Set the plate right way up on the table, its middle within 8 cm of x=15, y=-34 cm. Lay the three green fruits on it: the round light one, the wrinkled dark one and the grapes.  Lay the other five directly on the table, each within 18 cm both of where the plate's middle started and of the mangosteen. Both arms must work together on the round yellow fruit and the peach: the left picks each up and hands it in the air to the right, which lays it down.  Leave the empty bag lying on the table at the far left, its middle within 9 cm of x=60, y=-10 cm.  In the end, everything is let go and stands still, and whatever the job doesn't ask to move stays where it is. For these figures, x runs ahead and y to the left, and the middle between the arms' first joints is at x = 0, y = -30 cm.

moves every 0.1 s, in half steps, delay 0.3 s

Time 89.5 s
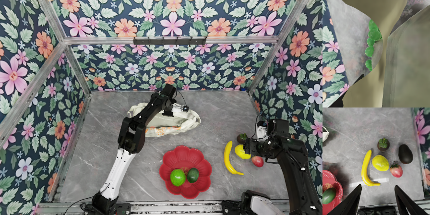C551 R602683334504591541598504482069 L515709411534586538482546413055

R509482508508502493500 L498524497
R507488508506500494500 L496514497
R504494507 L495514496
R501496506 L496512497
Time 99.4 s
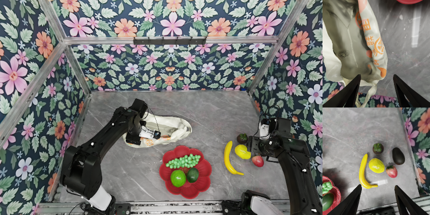C551 R605680335511589544597500476069 L468690354505598521478522405070

L500506500
L501506497
L501506497
L501506497
L501506497
L501504497
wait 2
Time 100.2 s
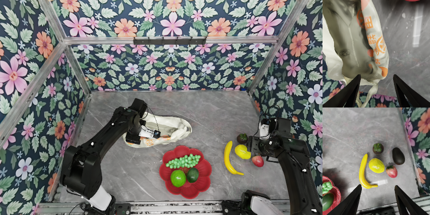C551 R605680335511589544597500476069 L468690355505597522479523405070

hold
L501522502494500501500
L500542504490500503500
L503578510481502504500
L503600514477502504500
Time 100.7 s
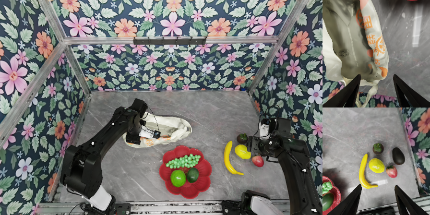C551 R605680335511589544597500476069 L468690355504598522479522405070

L503600514483502503500
L506590510490502499500
L507568508
L509552511503502494500
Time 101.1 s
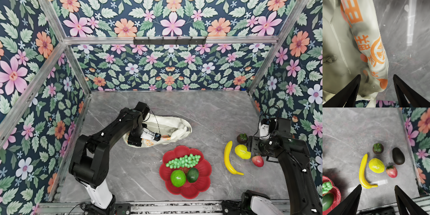C551 R605680335511589544597500476069 L467703356500599511479510403070

L509530511504502495500
L509514508504502495500
L508502507504502495500
L506500503
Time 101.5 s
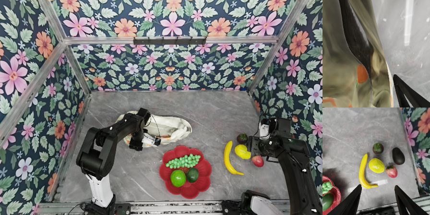C551 R605680335511589544597500476069 L467715356499600507479506403070

L504498500
L504498500
L503498498498502497491
L503498498499502498491
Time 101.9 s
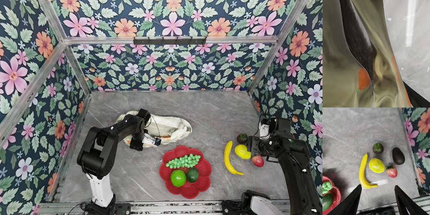C551 R605680335511589544597500476069 L467717357500600509479509403070

L502496499499502498482
L500496500500500500482
L500498500500500500482
L500498500500500500482
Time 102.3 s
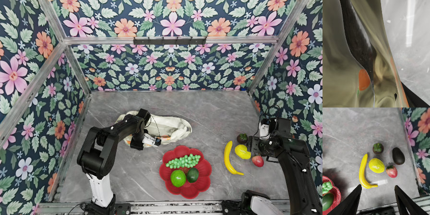C551 R605680335511589544597500476069 L468717357501600509478509403059

L500498500500500500482
L500498500500500500482
L500498500500500500483
L500498500500500500486
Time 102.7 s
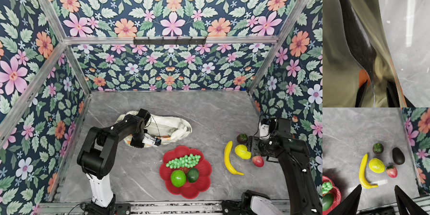C551 R605680335511589544597500476069 L468717357501600508478509403031

L500498500500500500489
L500498500500500500494
hold
hold
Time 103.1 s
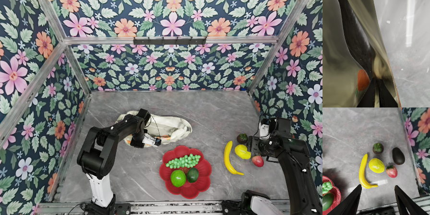C551 R605680335511589544597500476069 L468717357502600508478509403004

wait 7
L497474506
L494450510
L477438549502494499500
L462438583502488499500
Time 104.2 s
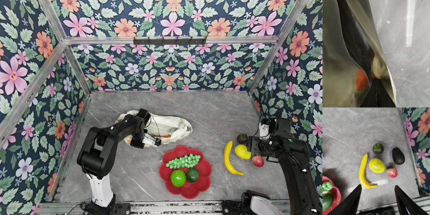C551 R605680335511589544597500476069 L468717357501600508478508403002

L446464620498484501500
L438504631490482503500
L438532627486482503500
L440534621486482503500
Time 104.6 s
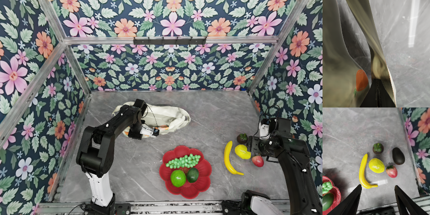C551 R605680335511589544597500476069 L465705368503599513483514402002

L453536595489486501500
L466546570489488501500
L482564521487494501500
L496574497487498501500
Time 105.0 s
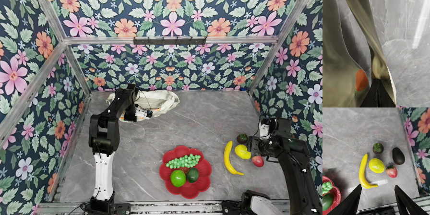C551 R605680335511589544597500476069 L454707394501599513494513401002

L502556487491500500500
L503540494
L503528498
L504522500
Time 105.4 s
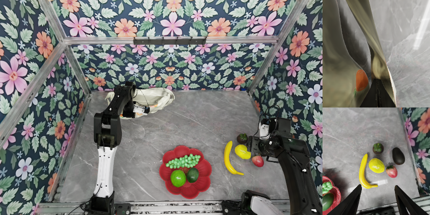C551 R605680335511589544597500476069 L451713400500600510498510401002

L503522498496500500540
L503522496496500500540
L504520495496500500540
L503518496496500500531
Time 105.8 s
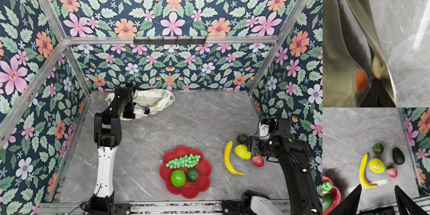C551 R605680335511589544597500476069 L451714400500600510498510401008

L503514496497500499523
L501510497497500499508
L501504497
hold
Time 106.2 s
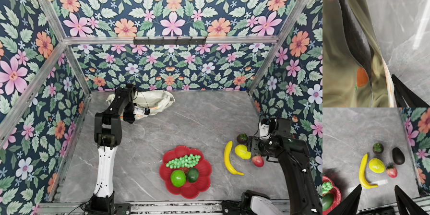C551 R605680335511589544597500476069 L451716400500600509498509400066

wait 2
L501472497
L502446495
L499398487504496500500
L498358476508494498500
L488350438521470488500
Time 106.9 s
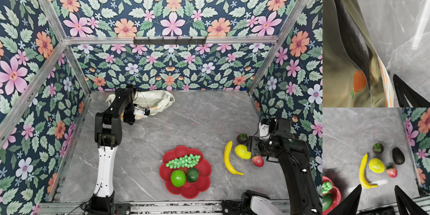C551 R605680335511589544597500476069 L451717399500600508498508400070

L483340409537450479500
L479350393553432472500
L475364420569422468500
L477394442574418468500
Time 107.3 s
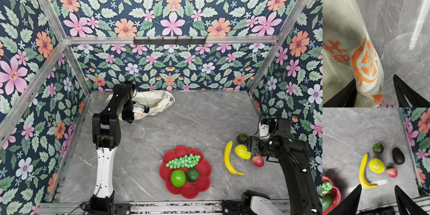C551 R605680335511589544597500476069 L450706392501600507503506400070

L478414453568418466500
L482426471559430471500
L480428486553442475500
L483440507541458484500
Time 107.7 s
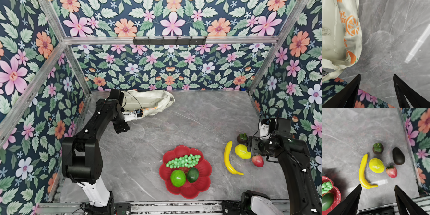C551 R605680335511589544597500476069 L447690369506595530539525411070

L485456518530472492500
L486464524521482497500
L487470521518488499500
L487470519516490500500
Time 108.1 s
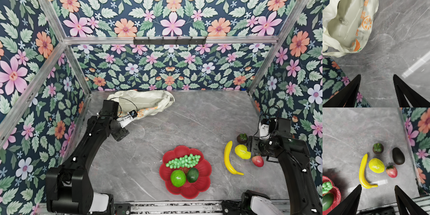C551 R605680335511589544597500476069 L446685363507588547562534429070

L489472518515492503500
L489474513513494502500
L492478509510496501500
L496486505507498501500
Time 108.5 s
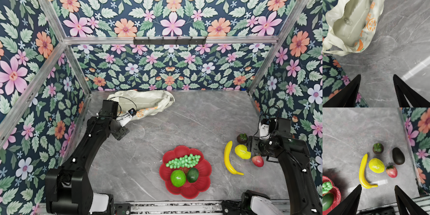C551 R605680335511589544597500476069 L445684364506586551565535433070

L499492503
hold
hold
hold
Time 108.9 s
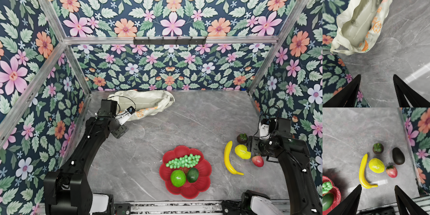C551 R605680335511589544597500476069 L444681366504583555566539436070

hold
hold
hold
hold
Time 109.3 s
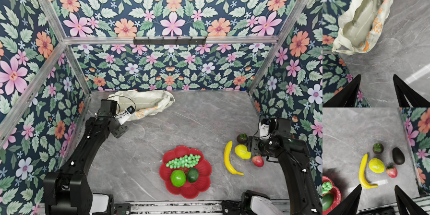C551 R605680335511589544597500476069 L444681366503583556566540437070

hold
hold
hold
hold
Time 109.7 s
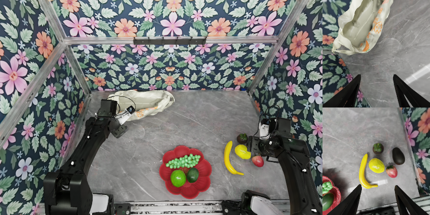C551 R605680335511589544597500476069 L444681366503583556566540437070

hold
hold
hold
hold
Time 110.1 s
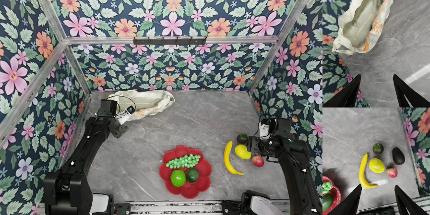C551 R605680335511589544597500476069 L444681366503583556566540437070

done
